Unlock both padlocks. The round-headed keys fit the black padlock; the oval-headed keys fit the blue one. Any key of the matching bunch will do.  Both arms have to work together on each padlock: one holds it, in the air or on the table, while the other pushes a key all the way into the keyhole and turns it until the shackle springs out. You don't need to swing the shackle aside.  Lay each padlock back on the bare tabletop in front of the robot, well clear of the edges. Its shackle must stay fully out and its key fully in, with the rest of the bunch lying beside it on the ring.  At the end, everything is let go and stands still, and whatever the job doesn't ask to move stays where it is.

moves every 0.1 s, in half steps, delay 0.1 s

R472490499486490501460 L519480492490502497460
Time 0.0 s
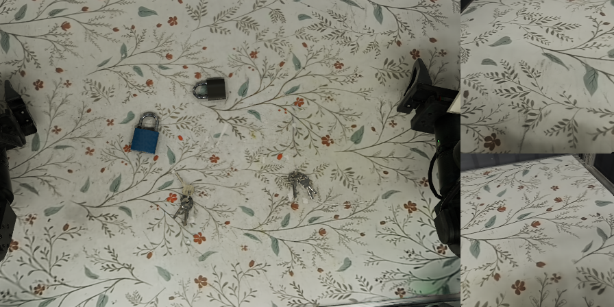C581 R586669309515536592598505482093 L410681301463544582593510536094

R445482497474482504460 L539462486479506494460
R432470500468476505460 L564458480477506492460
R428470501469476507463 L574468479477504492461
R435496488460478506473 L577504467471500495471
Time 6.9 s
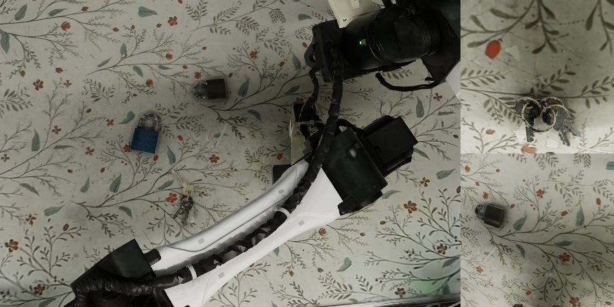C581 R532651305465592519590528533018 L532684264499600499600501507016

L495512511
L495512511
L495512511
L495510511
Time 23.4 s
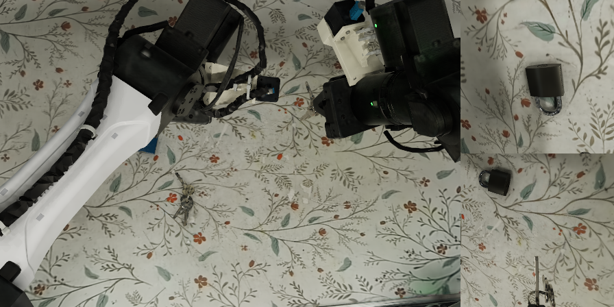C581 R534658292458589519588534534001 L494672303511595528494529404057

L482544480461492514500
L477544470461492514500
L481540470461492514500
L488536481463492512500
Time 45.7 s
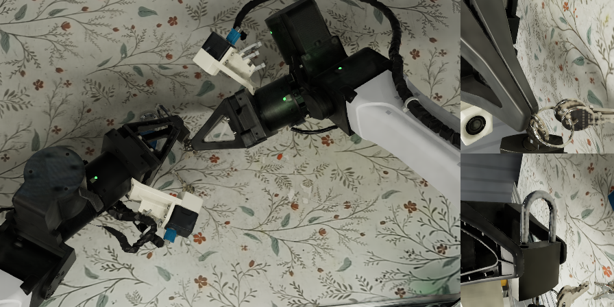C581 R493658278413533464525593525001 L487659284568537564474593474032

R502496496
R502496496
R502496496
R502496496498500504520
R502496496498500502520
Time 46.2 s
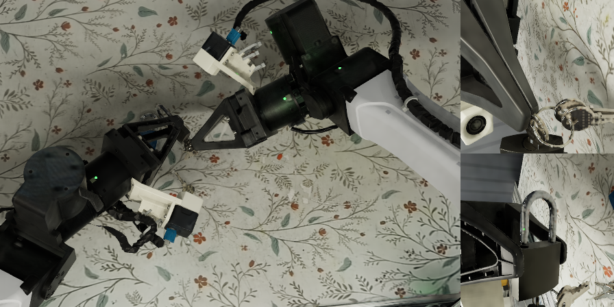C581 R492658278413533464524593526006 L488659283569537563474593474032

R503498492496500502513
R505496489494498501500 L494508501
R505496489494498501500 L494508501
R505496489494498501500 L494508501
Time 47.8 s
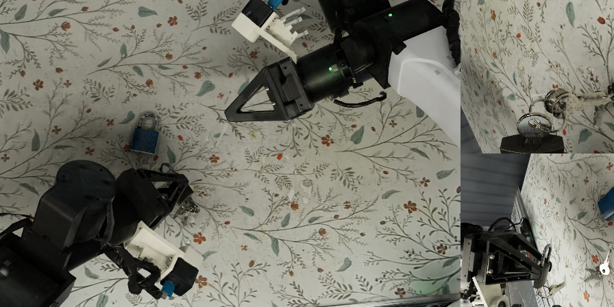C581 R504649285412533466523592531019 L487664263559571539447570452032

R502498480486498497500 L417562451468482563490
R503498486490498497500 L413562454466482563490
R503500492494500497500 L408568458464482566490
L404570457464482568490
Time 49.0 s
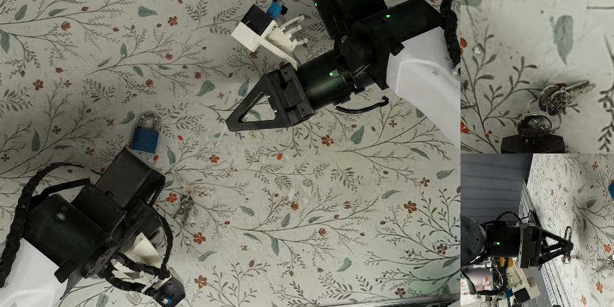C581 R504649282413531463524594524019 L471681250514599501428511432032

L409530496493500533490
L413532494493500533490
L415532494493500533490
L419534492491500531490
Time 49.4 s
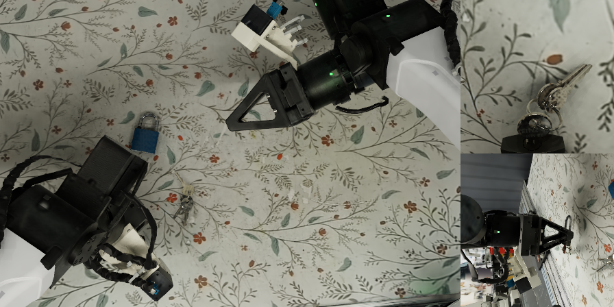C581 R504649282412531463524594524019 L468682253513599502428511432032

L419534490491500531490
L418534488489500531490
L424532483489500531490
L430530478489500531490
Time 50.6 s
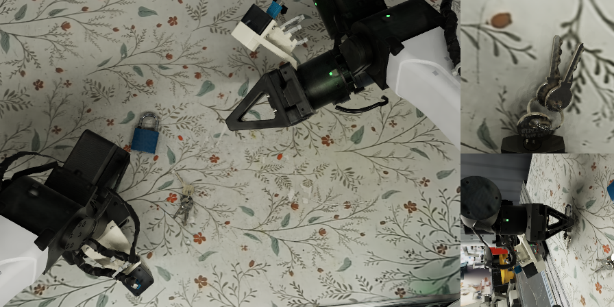C581 R504649282413532463524594524019 L459686252503600499427501432032

L490500499501500506490
hold
hold
hold
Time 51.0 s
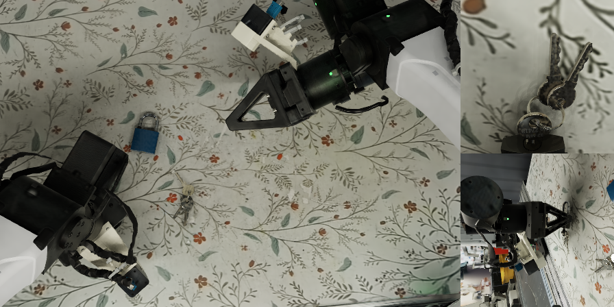C581 R504649282413532463524594525019 L456686252499600499427498432032

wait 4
L497504506
L491508511
L486512517
L486514521
L486514525
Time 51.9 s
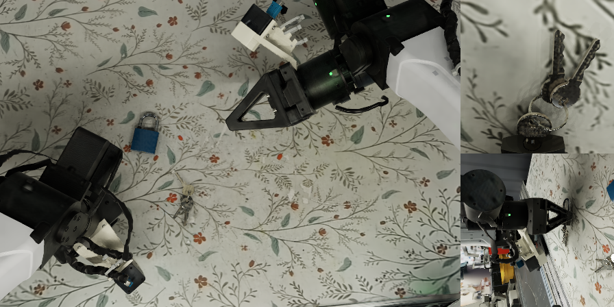C581 R504649282413532463524594525019 L454687253498600498427497431032

L488514527
L494510523
L501504516
L503504514504502498516
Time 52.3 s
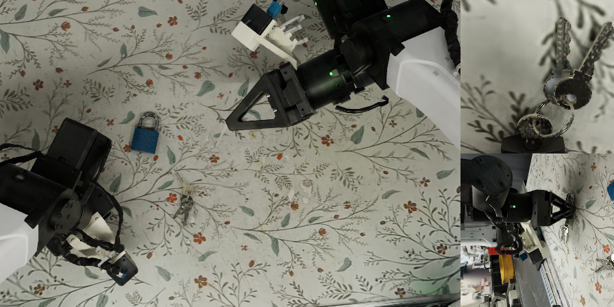C581 R504649282413532463524594525019 L452689255498600497427497431032

L503504514504502498516
L505502514504500498514
L503502512
L503500510
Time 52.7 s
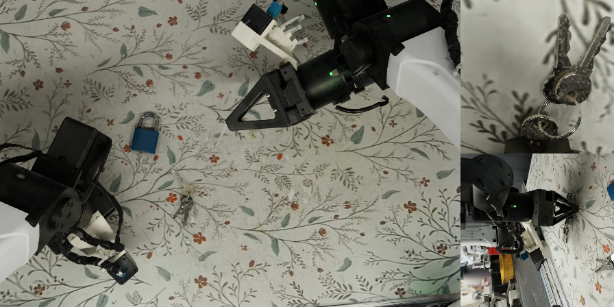C581 R504649282413532463524594525019 L452689256498600497427497432046

L503500508
L503476506
L502452504
L507434507500484498500
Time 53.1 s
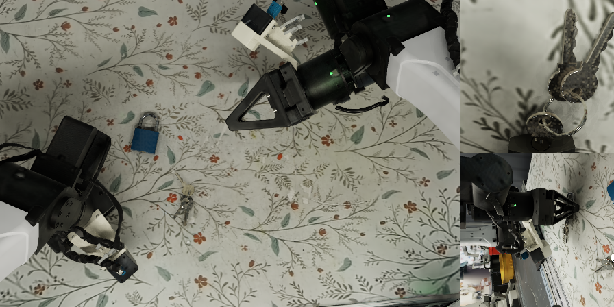C581 R504649282413532463524594525019 L452688256499600498427498432046

L509424509500466498500
L506442499500422500500
L501464490496384500500
L498482482496356500500
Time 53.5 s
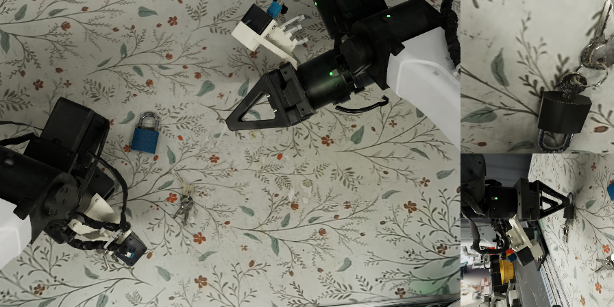C581 R504649282413532463524594525019 L454681260500600500442500419046

L499484486498340498500
L501484492500334500500
L501484494502330500500
L503484494502328500500
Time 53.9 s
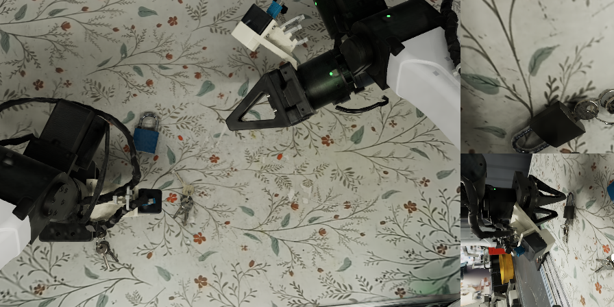C581 R504649282413532463524594525019 L453680258499600498511498401046

L504484496502328500500
L522478516502356500512
L540474536504386498512
L560478557504414498507
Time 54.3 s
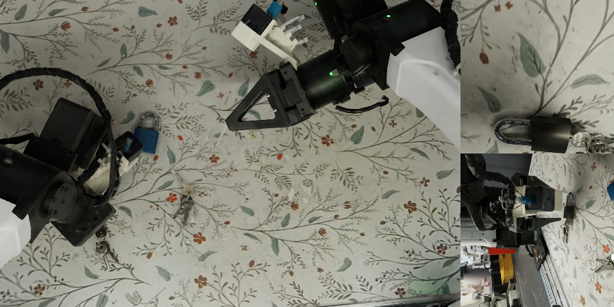C581 R504649282413532463524594525019 L454679260499600498576500435054

L564488558502434498500
L557494547498446500500
L537494527498462500500
L530492519498468500500
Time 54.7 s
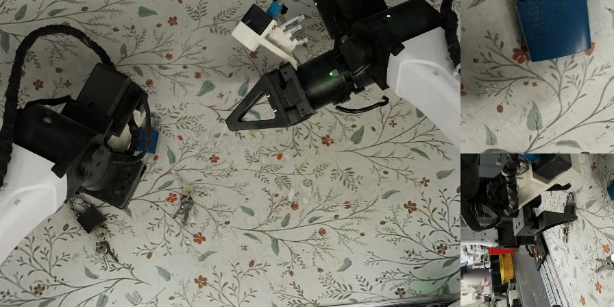C581 R504649282413532463524594525019 L464679271500600500593500464058

L528492516498474500500
L530492519500478500500
L530494517500480500500
L523492512500484500500
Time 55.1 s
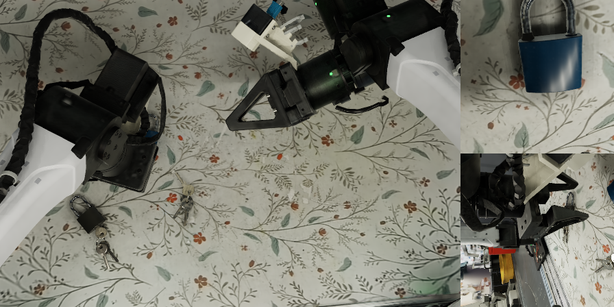C581 R504649282413532463524594525019 L467679274500600500596500474058

L521492510498486500500
L519492508498488500500
L519492506498488502500
L519492506498488502500
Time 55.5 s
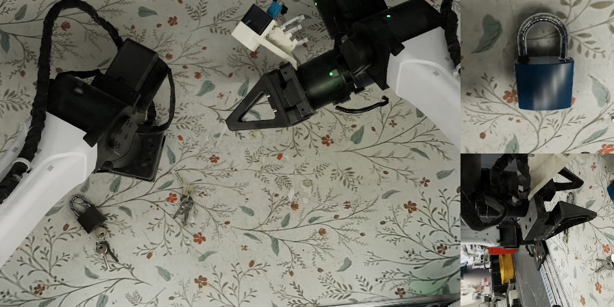C581 R504649282413532463524594525019 L469679277500600500598500480058

L516492502500490502500
L512492501500494502500
L508492497
L506492497
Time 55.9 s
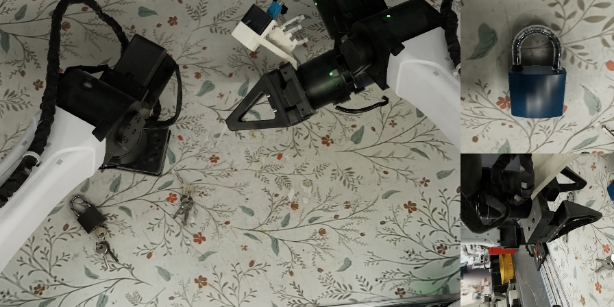C581 R504649282413532463524594525019 L471679278500600499599500483058

L506492497
L506492495
L506494497
L502496498
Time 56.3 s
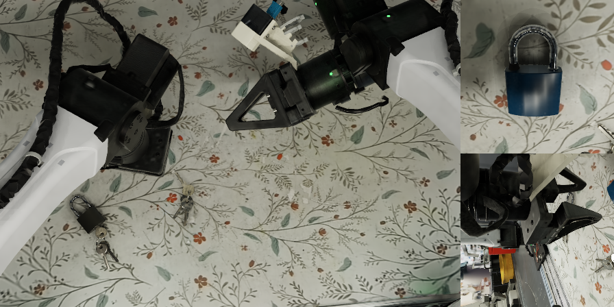C581 R504649282413532463524594525019 L472679277500600499599500484058

hold
hold
hold
hold
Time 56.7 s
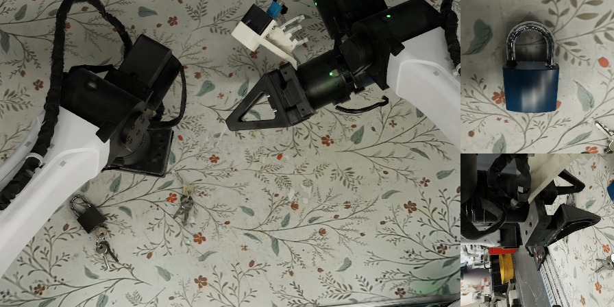C581 R504649282413532463524594525019 L472678277500600499599500484058

hold
L500512518
L503522530
L501528536
L501530532
L499524528
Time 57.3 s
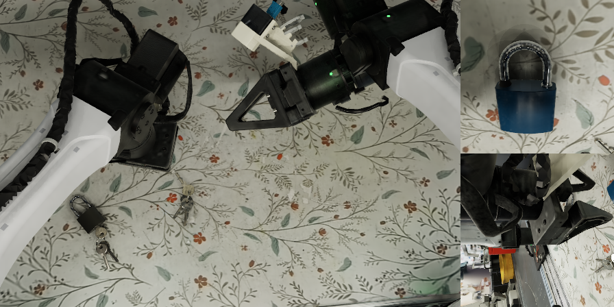C581 R504649282413532463524594525019 L473682279499600497599501484058

L498520524506502497500
L498514522506502497500
L498514518504502498500
L497518514
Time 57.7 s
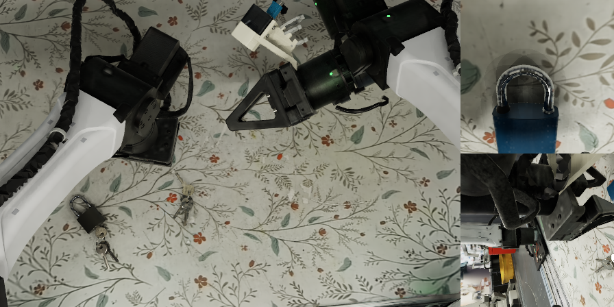C581 R504649282413532463524594525019 L473685281499600498599501484058

L497520512
L497522510
L495518509
L494516505
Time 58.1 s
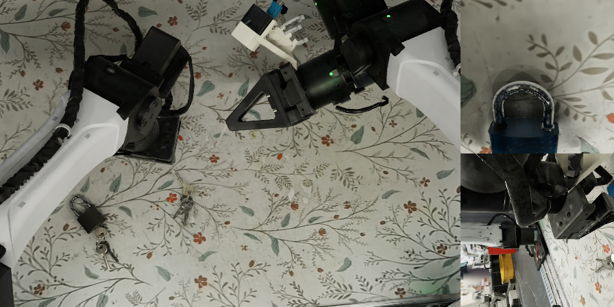C581 R504649282413532463524594525019 L474687283499600498599500484058

L492514501
L490512499
L490514497
L490514497
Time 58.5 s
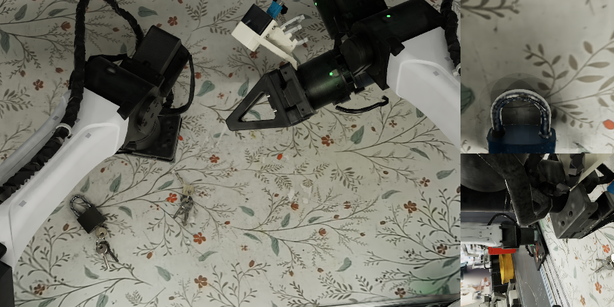C581 R504649282413532463524594525019 L474687283500600499599500484058

L492510497
L496506500
hold
hold
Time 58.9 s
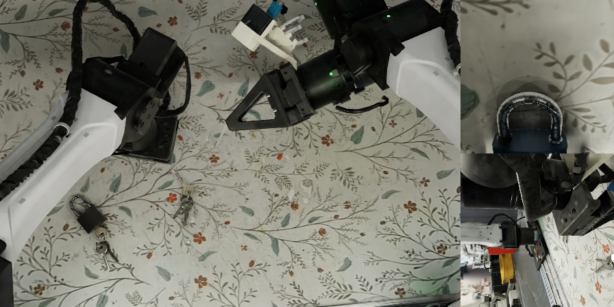C581 R504649282413532463524594525019 L473688283500600499599500484058

hold
hold
L500500498500502500460
L500500498500502500460
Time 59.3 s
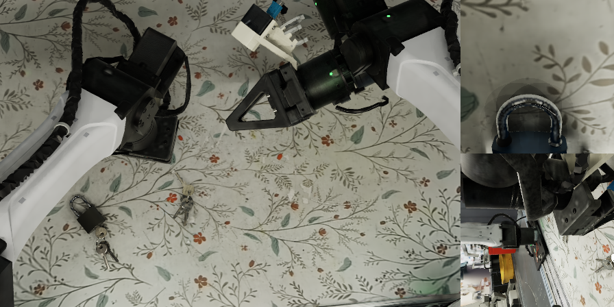C581 R504649282413532463524594525019 L473688283500600499599500483049

L500500498500500500461
L500500498500500500464
L500500498500500500464
L500500498500500500464
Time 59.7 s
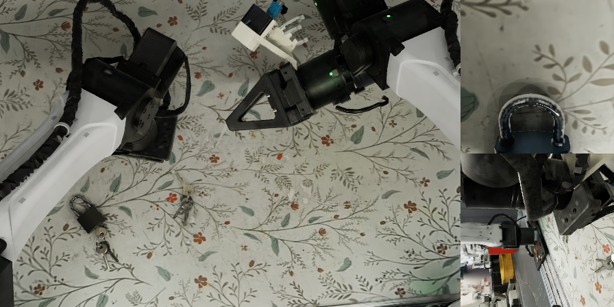C581 R504649282413532463524594525019 L473688283500600499599500483037

L500478498
L500456498
L494444501500484500490
L488432505502470500490
L479436516506456497490
L472440521508448497490
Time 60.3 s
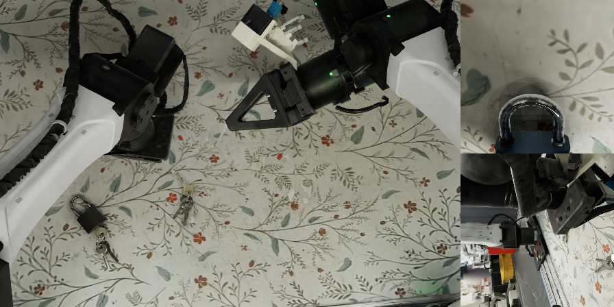C581 R504649282413532463524594525019 L471686282498600496599502489037

L464448523508444497490
L464452525508442497490
L464454527510442497490
L464454527510442497490
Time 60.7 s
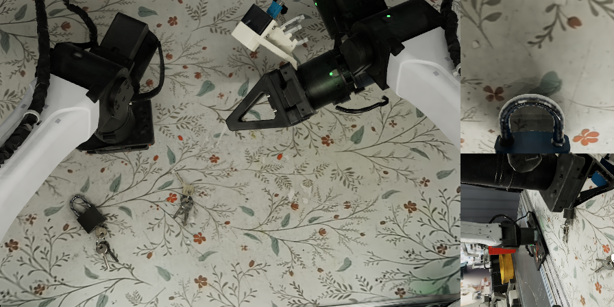C581 R504649282413532463524594525019 L465685284498600495599503515037

L464454527512444497490
L464454527512444497490
L464456527510444497490
L464458527510444497490
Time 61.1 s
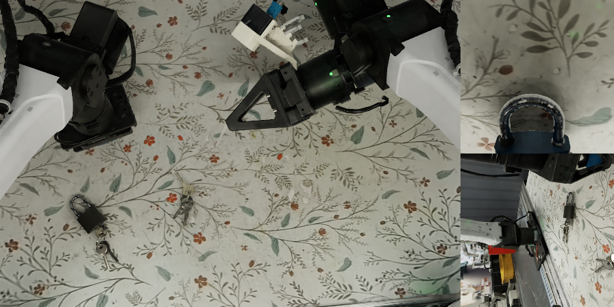C581 R504649282413532463524594525019 L458685287498600495591504541037

L464460527510442497490
L468464525510442497490
L476474524510442499490
L484482522510446499490
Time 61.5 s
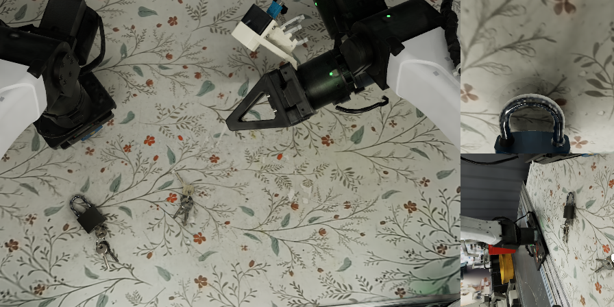C581 R504649282413532463524594525019 L451684289498600495577504564037

L492484521510458499490
L498490516508466499490
L499496512506472499490
L501502508504476500490
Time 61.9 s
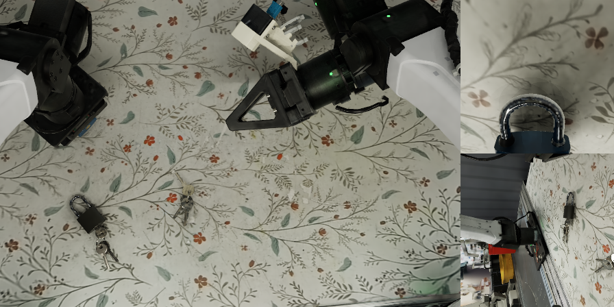C581 R504649282413532463524594525019 L449684291499600497563503578037

L500506504504476500490
L500510504502478500490
L500510504502478500490
L501504506502484500490
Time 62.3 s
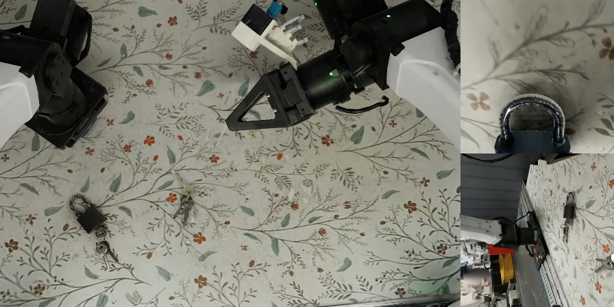C581 R504649282413532463524594525019 L449686291499600498555502583037

L501502506502488500490
L498498504502492500490
L498498504500494500490
hold
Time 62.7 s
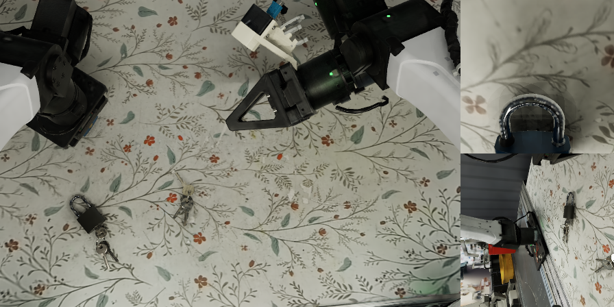C581 R504649282413532463524594525019 L449687292499600499552501585037

L500496502
L500496502
L500494502
L500494502
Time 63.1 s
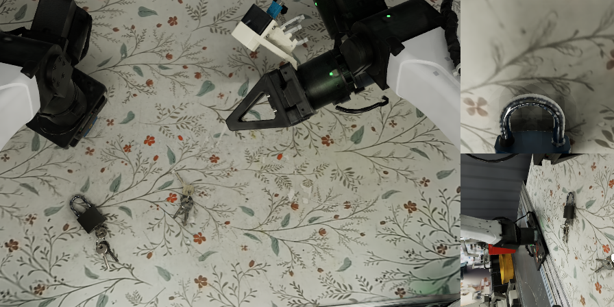C581 R504649282413532463524594525019 L449687291499600499550502586037

L500494502
L500494502
L500496502
hold
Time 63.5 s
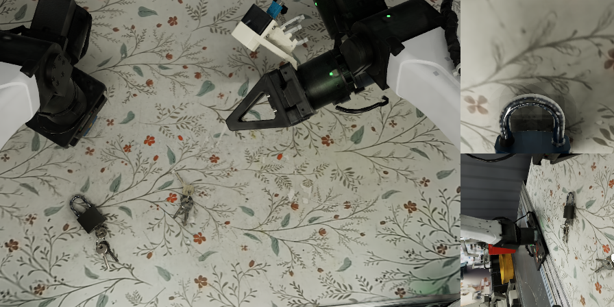C581 R504649282413532463524594525019 L449687292499600499550502587037

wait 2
R507500507509504487500 L500502502
R516500517516508474500 L500508502
R522500524525512464500 L500512502
R527498532528514457500 L500516502
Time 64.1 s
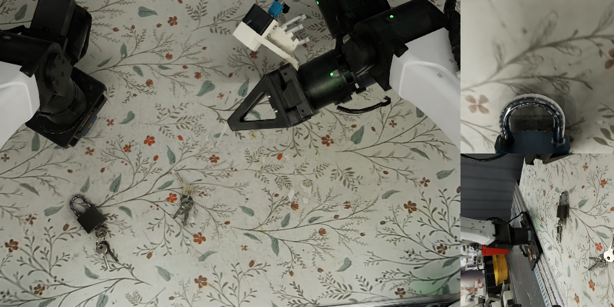C581 R505650283414538466529591528019 L449687291499600498550502587037

R528496538530516453500 L500514502
R530498541530518451500 L500510502
R532502539527518449500 L500510500502500500516
R531504535527518449500 L500508500502500500516
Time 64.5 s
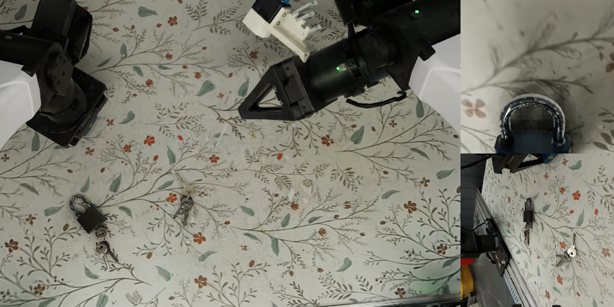C581 R510649288424561480551577539019 L449688292499600499550502587038

R529502535529518449500 L500480498500500500515
R529500535529518449500 L500452496
R532496537531520449500 L511434489500516500464
R532494541532520451500 L523420488502532500464
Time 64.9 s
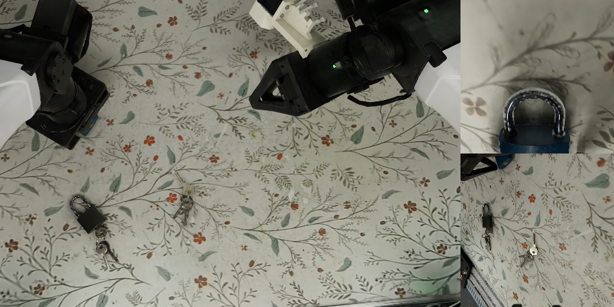C581 R514650291437577491567560544019 L449686292499600498550502587044

R534494541534520451500 L521436486502578498481
R536492543534522451500 L515448489502616498500
R527490534527518463500 L509464491502646498500
R519486526520514478500 L507470493502660498500
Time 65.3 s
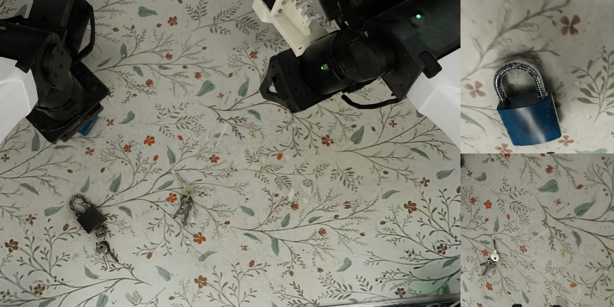C581 R518651295458591506581534547019 L450681291499600497581503558017

R512484521513510489500 L508472497504668498500
R506482520510508495500 L510470501504672496500
R501480516510508497500 L510472501506674495500
R499480516510508499500 L510470503506674495500
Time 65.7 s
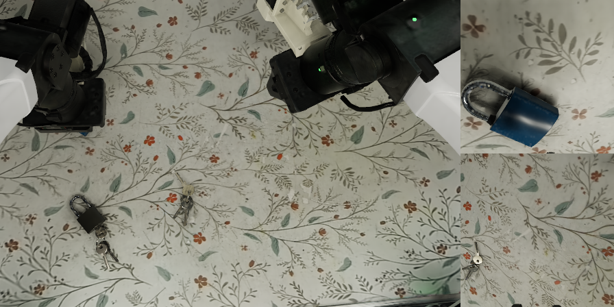C581 R520651296463592509584529546019 L450681290499600496600501494017

R497484512508506499500 L510472503506676495500
R497488508506502501500 L508472503506676495500
R495492507 L509472505506676495500
R496496504 L509472505508676495500
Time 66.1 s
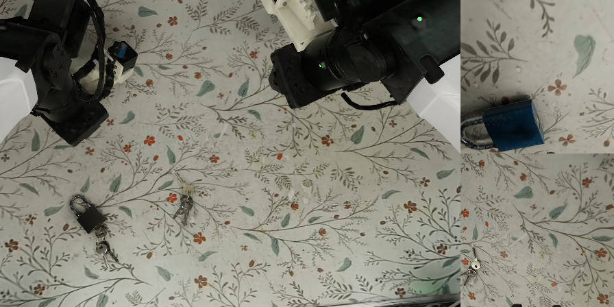C581 R520649297464592513585527545019 L450681290499600495564497423017

R496498504 L509472505508676495500
R496498504 L509472505508676495500
R496498502 L535470493508644495500
L562466480508612497500
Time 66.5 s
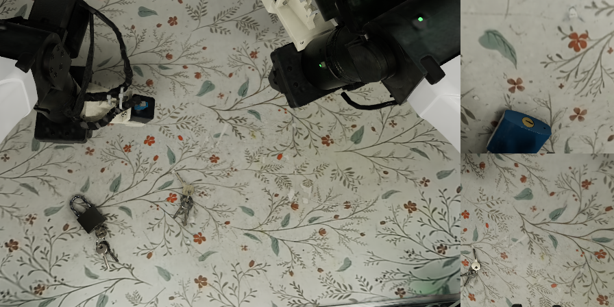C581 R520649298464592513585527545019 L450681290499600495489494401017

L560466480508574497500
L568470472506558497500
L565478466504548498500
L557480467504538498500
